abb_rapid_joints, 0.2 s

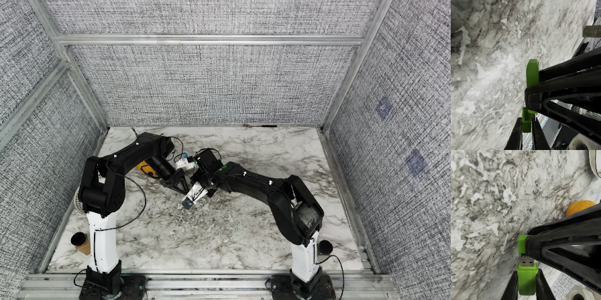R joints 44 109 78 -23 -11 -100, 330 56 110, 30 52 -80, 44 67 60, 17. L joints -15 123 96 -78 44 21, 306 94 107, -39 -60 -70, -36 -59 72, 7. Camera -138 -56 893, 64 0 -77, 0 -100 0
T_ROB_R: MoveAbsJ [44.2,109.3,78.0,-22.8,-10.9,-100.0], vmax, fine, tool0;
T_ROB_R: g_MoveTo 17.0;
T_ROB_L: MoveAbsJ [-15.4,122.7,95.8,-78.4,44.1,21.5], vmax, fine, tool0;
T_ROB_L: g_MoveTo 7.1;

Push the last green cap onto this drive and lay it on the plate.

T_ROB_R: MoveAbsJ [43.2,109.4,78.5,-23.7,-9.7,-100.4], vmax, fine, tool0;
T_ROB_R: g_MoveTo 0.0;
T_ROB_L: MoveAbsJ [-15.5,122.9,96.1,-79.1,43.4,21.9], vmax, fine, tool0;
T_ROB_L: g_MoveTo 0.0;
